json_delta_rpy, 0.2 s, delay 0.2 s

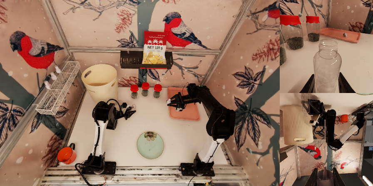R 342 -127 257, -6 96 -27, -100 -6 -1, 24. L 419 115 48, 46 -88 -5, -89 -46 2, 36. Camera -153 78 916, 66 -1 -75, 1 -100 3

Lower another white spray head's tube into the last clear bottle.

{"right": {"grip": 0.11}, "left": {"position": {"x": -9.0, "y": -22.7, "z": 0.2}, "rotation": {"roll": 0.0, "pitch": 0.1, "yaw": -2.5}, "grip": 0.15}}
